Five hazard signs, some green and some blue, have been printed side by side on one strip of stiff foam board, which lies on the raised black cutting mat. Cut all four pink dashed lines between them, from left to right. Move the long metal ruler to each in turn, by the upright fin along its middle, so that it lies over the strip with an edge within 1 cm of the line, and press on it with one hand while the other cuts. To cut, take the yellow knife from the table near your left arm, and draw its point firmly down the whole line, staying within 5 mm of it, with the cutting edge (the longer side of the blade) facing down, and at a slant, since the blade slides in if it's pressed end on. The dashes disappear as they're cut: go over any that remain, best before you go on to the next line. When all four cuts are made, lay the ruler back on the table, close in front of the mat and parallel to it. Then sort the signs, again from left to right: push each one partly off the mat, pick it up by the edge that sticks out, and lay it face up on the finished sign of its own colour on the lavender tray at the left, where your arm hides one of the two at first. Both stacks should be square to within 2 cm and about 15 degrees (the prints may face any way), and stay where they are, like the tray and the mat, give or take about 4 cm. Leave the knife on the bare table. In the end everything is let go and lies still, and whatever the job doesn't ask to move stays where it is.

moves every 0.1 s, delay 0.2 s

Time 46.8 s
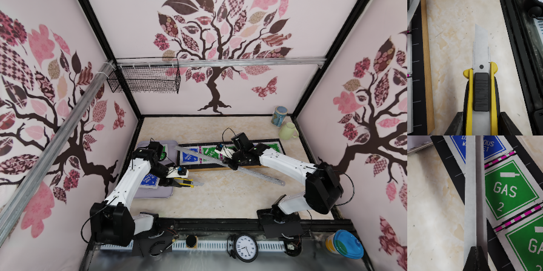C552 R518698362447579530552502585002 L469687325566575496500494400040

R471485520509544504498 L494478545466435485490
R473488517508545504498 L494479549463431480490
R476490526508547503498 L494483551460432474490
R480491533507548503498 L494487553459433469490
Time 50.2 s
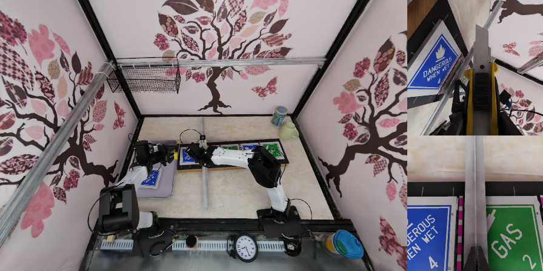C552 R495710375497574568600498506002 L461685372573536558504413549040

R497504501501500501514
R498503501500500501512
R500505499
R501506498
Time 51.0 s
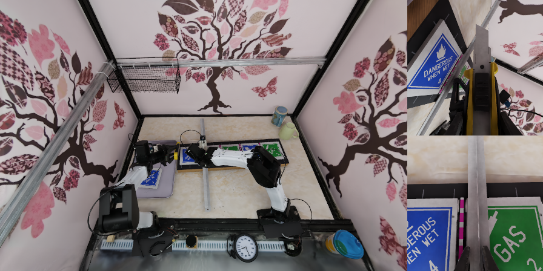C552 R494710376496572569600499506024 L461686372573536558504413549040

R501467498
R499460499
R499459499
R504468500502496502505
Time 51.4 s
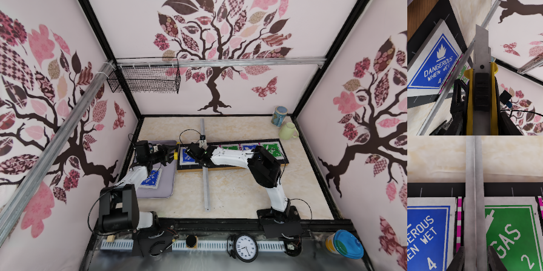C552 R494706376498573569600497506027 L461686372573536558504413549040

R508477501504492502505
R513484503507486502510 L511502501
R513489506510481502508 L522503501
R510487511513478504512 L539507503
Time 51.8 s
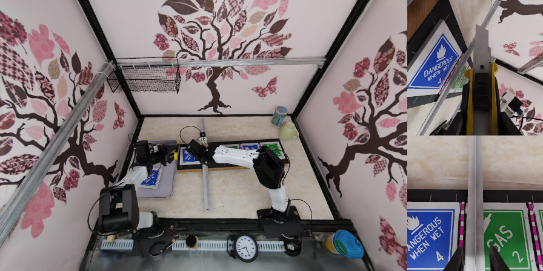C552 R497702375495571570599496511034 L461686372573536558504413549040

R504483515516476507509 L550510504
R500479516517474509513 L552511507501497499490
R497477516518473509508 L548508511502495499490
R491481514515479509500 L535505513503493498490
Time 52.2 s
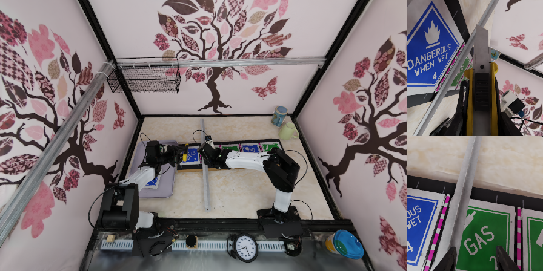C552 R506706376482565574596493529050 L478690371577538552508414551040

R485487510511485508500 L525503513503492498490
R482492507508490507500 L515500513504492498490
R486500505505493506500 L510500511504493498490
R490507503503495504500 L507500509504494498490
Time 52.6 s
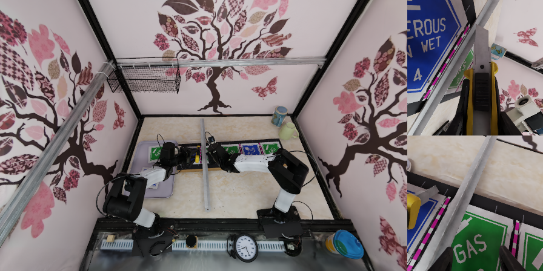C552 R506706379469556576591494542054 L490694372576538553507415551040

R493511502502496503500 L506499507503496498490
R493505502501497503500 L503498506503496498490
R493499503501497503500 L501497505502497499490
R493495503501497503500 L500496504502497499490
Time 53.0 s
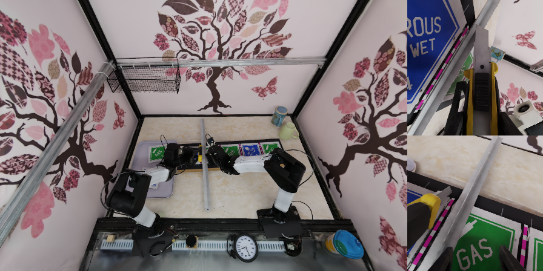C552 R505710379468556577590494542054 L492695374575538555506414551040

R493496502501497503500 L500496503502497499490
R494496502501497503500 L500496503502498499490
R494496502501497503500 L500496503502498498490
R495498501500497502500 L499496502502498498490
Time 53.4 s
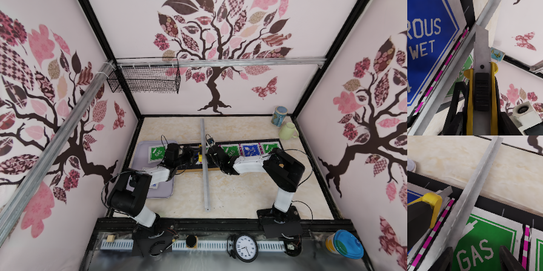C552 R505709379467555577590495543054 L492695374574538556506414550040

R497499501 L499498502
L499500500
hold
hold
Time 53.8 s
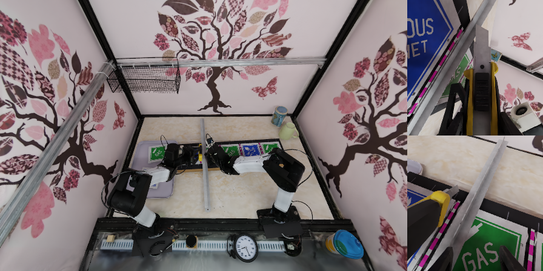C552 R503709379464554576589496545054 L492694375574535557504413549040

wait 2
R502503500 L502502499
R504507498 L504503499500501501490
R504511498 L504503499
R504516497 L502502500
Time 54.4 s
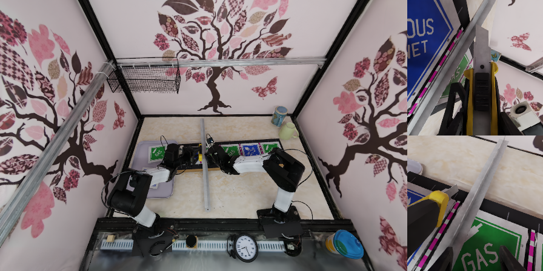C552 R503709380463554576589497545054 L492694374574535557504413549040

R504517497499500498500
R505515496498500497500
R507515494497500496500
R509519492496500494500
